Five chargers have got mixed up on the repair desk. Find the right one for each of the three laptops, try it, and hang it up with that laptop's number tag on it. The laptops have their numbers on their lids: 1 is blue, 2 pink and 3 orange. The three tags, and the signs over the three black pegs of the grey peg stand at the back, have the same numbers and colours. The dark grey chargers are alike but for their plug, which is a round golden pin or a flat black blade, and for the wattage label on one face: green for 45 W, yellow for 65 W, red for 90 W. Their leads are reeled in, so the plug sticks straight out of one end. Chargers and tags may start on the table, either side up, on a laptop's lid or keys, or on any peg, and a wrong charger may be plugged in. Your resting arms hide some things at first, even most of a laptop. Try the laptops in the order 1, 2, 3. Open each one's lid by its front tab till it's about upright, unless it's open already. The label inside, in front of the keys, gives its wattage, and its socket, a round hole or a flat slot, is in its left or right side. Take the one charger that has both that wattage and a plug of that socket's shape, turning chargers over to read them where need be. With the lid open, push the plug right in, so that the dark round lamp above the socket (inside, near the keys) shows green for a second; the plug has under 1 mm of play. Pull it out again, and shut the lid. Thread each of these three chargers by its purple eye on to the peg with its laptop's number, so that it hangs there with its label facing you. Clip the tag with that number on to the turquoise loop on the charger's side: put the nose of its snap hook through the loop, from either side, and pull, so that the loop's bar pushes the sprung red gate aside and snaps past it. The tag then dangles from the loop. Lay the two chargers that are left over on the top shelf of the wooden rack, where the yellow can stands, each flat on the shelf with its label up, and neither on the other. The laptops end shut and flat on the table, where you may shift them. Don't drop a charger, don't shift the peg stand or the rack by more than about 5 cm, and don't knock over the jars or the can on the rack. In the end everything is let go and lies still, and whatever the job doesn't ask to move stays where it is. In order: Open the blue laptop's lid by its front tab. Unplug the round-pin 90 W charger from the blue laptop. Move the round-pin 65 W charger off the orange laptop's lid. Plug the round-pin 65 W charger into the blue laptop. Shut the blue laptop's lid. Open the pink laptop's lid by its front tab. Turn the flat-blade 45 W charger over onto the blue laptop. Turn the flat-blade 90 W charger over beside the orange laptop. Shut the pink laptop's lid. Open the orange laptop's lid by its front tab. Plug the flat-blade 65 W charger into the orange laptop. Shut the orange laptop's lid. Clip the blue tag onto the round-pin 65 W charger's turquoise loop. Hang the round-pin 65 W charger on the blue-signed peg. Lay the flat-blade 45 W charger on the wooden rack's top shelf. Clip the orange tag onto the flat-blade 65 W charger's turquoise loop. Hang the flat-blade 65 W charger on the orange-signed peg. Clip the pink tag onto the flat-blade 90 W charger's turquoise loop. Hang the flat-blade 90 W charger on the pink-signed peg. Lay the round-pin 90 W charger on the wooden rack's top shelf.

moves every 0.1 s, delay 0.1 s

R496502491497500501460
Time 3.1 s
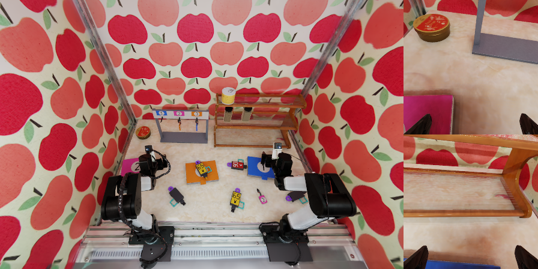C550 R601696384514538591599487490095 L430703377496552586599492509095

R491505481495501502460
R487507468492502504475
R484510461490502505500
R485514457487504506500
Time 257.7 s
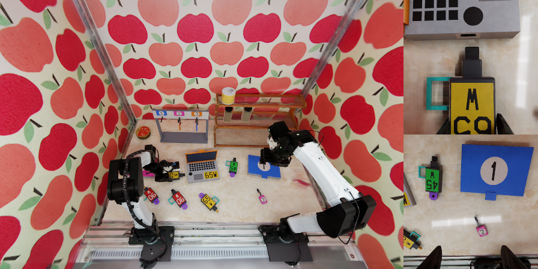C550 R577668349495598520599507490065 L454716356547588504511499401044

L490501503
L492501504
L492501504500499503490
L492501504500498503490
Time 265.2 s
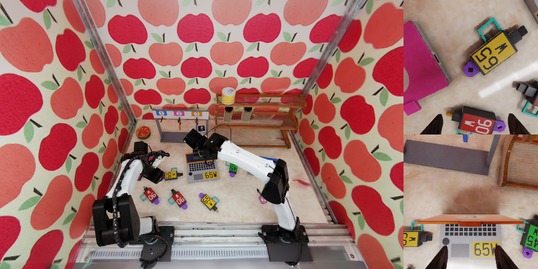C550 R500671369493581558599499514052 L437695345511598517587499450070

hold
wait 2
R500508506
R500514511499501500500
R501515511
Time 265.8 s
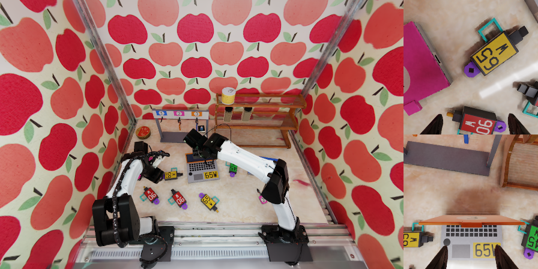C550 R500671369492581558599500514052 L437695345511598517587499450070

R500518512
R501517512
R501516511
R501516509
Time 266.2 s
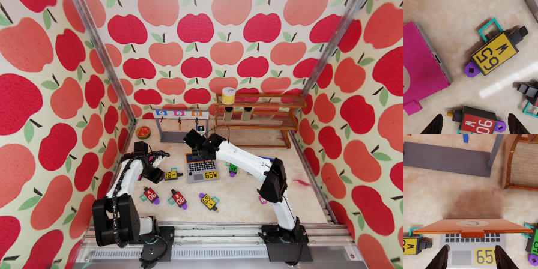C550 R499675372493581558599500513052 L437695345511598517587499450070

R500515508
R500512507
R500512506
R501512506
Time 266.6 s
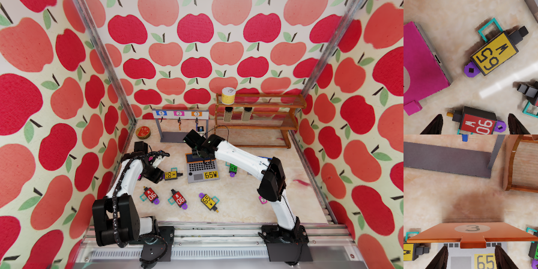C550 R499677374493581559599500513052 L437695345511598517587499450070

R501514506
R501513505
R501511504497499500500
R501508502497498500500
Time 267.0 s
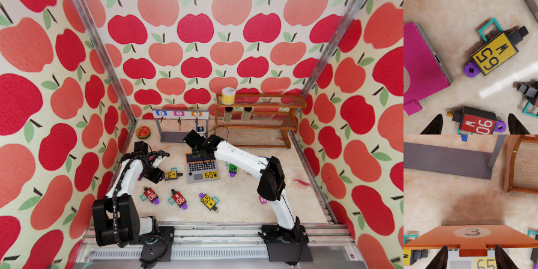C550 R498679375493581559599500512052 L437695345511598517587499450070

R502506502
R502506501
R502506501
R502505500
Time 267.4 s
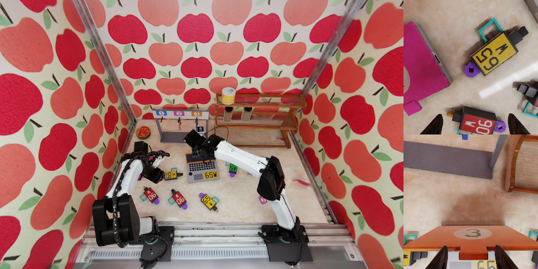C550 R499680376492581558599500513052 L437695345511598517587499450070

R501503500
R500502499
hold
hold
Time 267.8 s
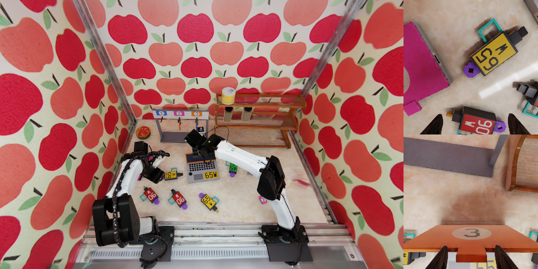C550 R499681376492582557599500514052 L437695345511598517587499450070

hold
R500500500500501500460
R500500500500501500460
R500500500500501500468
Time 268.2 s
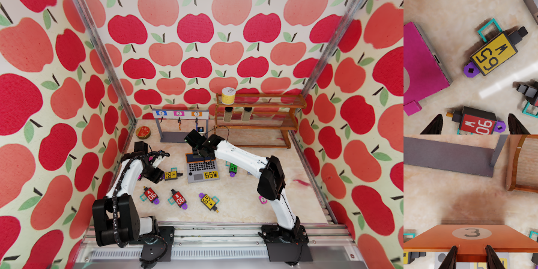C550 R499681376492582557599500514031 L437695345511598517587499450070

R500500500500500500471
R500500500500500500471
R500500500500500500471
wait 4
R500501492507500501490
R500502483514500502490
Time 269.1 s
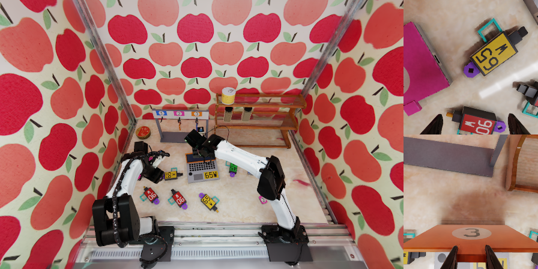C550 R499681375492582557599500514030 L437695345511598517587499450070

R502505478520500502490
R502505477522500503490
R502507478522501503490
R502508478522501503490
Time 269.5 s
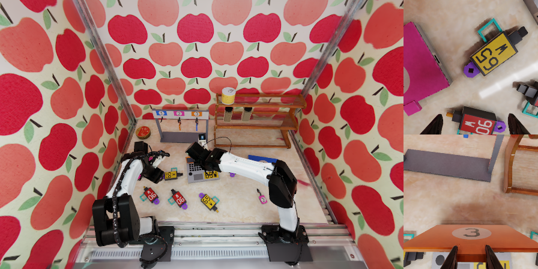C550 R500682369490569572599500514030 L437695345511598517587499450070

R502509480521501503490
R502509483519500502490
R501508486516500502490
R501506492511500501490
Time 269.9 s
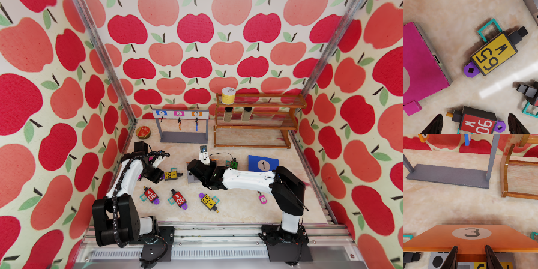C550 R501685362488550586599500514030 L437695345511598517587499450070

R501505494509500501490
R500505494508499501490
R500506493508499501490
R500505493508499501490
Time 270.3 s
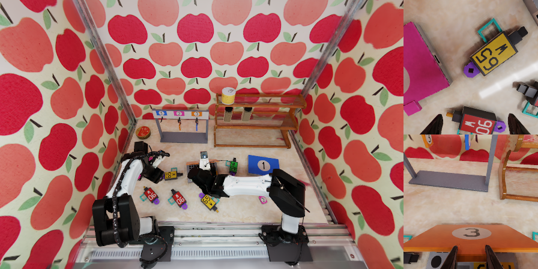C550 R501686360488543590599500513030 L437695345511598517587499450070

R501506493508499501490
R501505495508500501490
R500504497505500501490
R500502499
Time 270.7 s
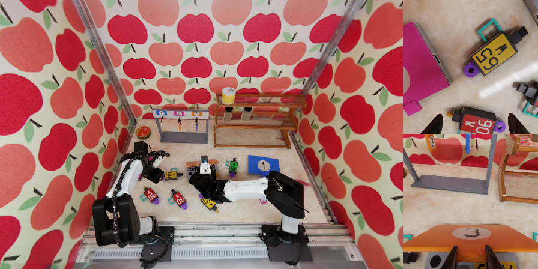C550 R501688358487535593599500514030 L437695345511598517587499450070

hold
hold
hold
hold
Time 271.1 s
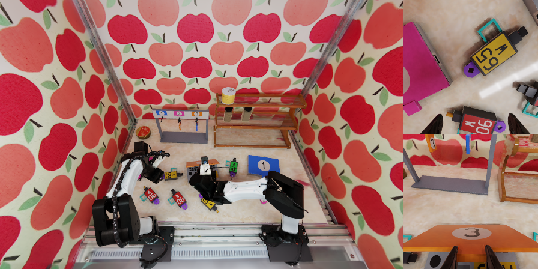C550 R501688358487535593599500514030 L437695345511598517587499450070

R500507493497499500507
R501513487493499499500
R502520483489500498500
R503526478485500498500
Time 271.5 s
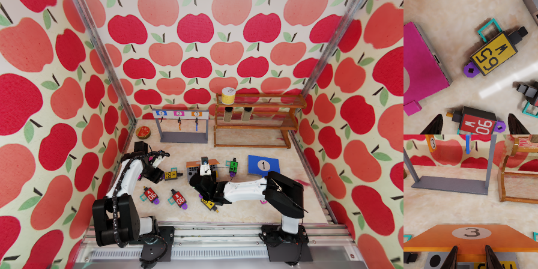C550 R501689357487535593599500514030 L437695345511598517587499450070

R503530477483499497500
R504534477482499497500
R504537477481499496500
R504540478480498496500
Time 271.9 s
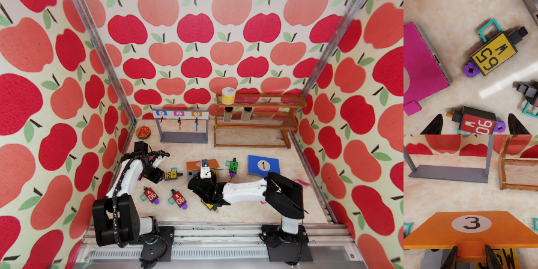C550 R502694353488544589599502512030 L437695345511598517587499450070

R504542481479498495500
R505544483478498495500
R504542485479499496500
R504535489481500498500
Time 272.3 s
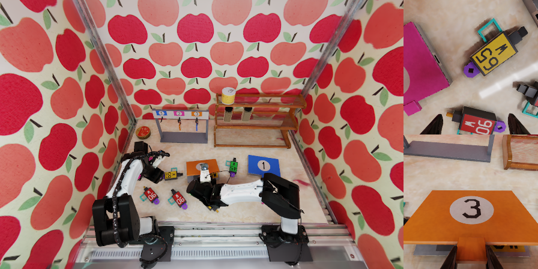C550 R502702349489555583599500514030 L437695345511598517587499450070

R503528492483500498500
R503518495487500499500
R502514496490500499500
R502513497492500499500
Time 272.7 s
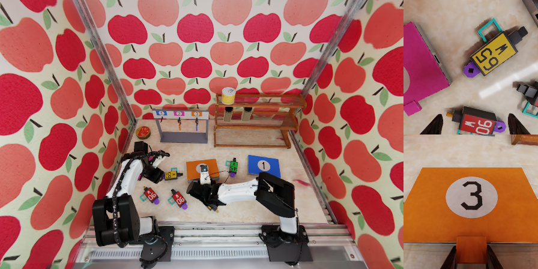C550 R503710347489564576599500514030 L437695345511598517587499450070

R502514497492500499500
R502515497492500499500
R502514498493500499500
R502512498493500499500
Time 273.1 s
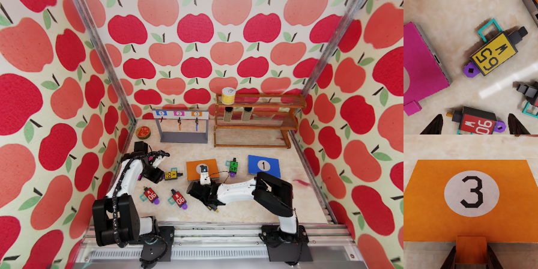C550 R503713347490566574599500514030 L437695345511598517587499450070

R502509498494500499500
R502506499495500500500
R502504499495501500500
R502504499495501500500
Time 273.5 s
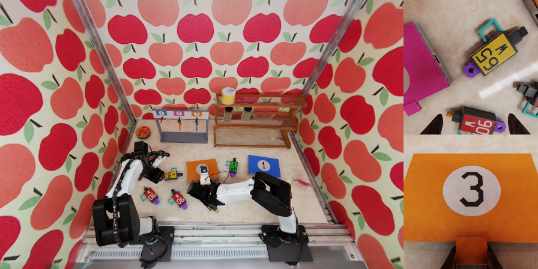C550 R503715347490567573599500514030 L437695345511598517587499450070

R502504499495500500500
R502504499495500500500
R502503499496501499500
R502502499497501499500
R502502499
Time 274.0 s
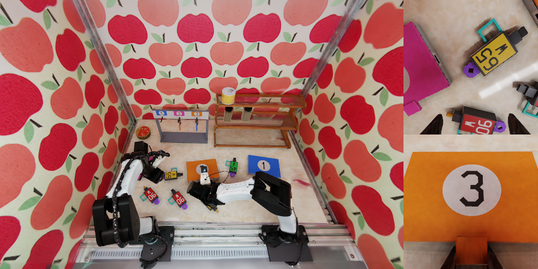C550 R503715347490569572599500514030 L437695345511598517587499450070

R502502499
R502502499
R502502499
R502502499
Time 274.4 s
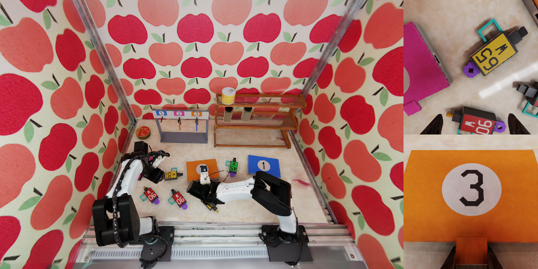C550 R503715346490570571599500514030 L437695345511598517587499450070

R502502499
R502502499
R502502499
R502502499500500500522
R502502499500500500522
R501499500501500499514
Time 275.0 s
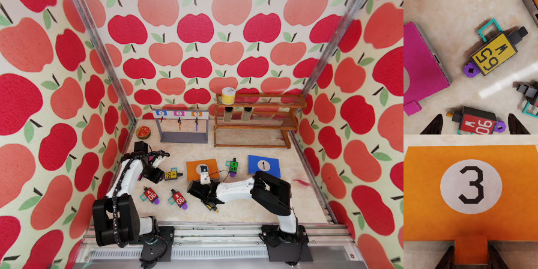C550 R503716346490571569599500513045 L437695345511598517587499450070

R499494501
R499494501
R499494501
R499494501
R500494502
R500494502
R500495502
R499495502
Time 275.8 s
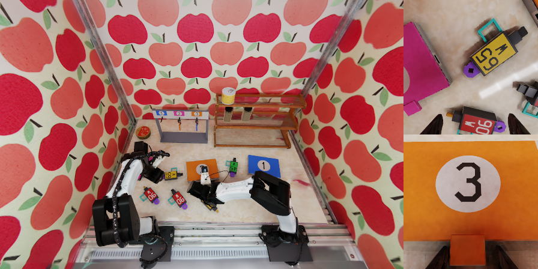C550 R504717346492571569599499513052 L437695345511598517587499450070

R498495502
R498495501
R497496501
R497496501
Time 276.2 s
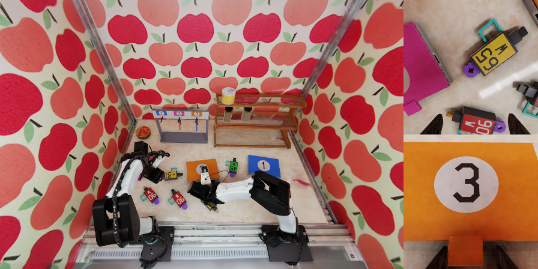C550 R504717346492571570599498513052 L437695345511598517587499450070

R497496501
R497496501
R497496501
R497496501
R497496501
R498497501
R498498501
R498499501
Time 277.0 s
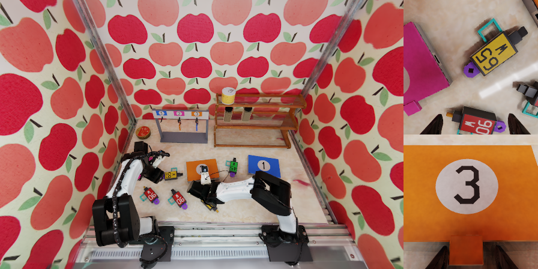C550 R504716346492571570599499513052 L437695345511598517587499450070

hold
hold
hold
hold
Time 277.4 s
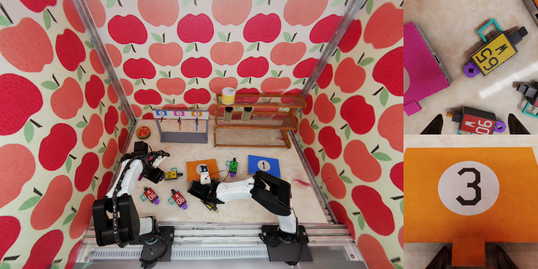C550 R503715347491571570599499513052 L437695345511598517587499450070

hold
R500493493
R500485487500499500500
R501472485502499500495
R501462486504500500495
R501465505509502500494
R502473523513504499494
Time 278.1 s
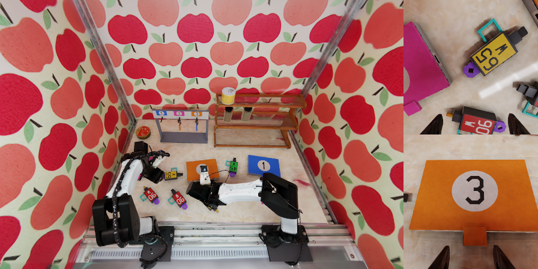C550 R501704344487567573599503515047 L437695345511598517587499450070

R504485529513505497494
R501488536515504497494
R497487541517504498494
R494491539517503498495
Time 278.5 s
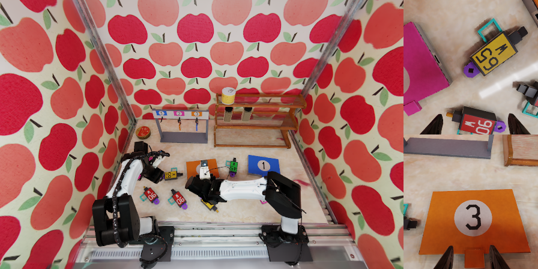C550 R501697351490557581599502511039 L437695345511598517587499450070

R493492541518503498500
R492490542519503498500
R491489540518503499500
R490487541519503499500
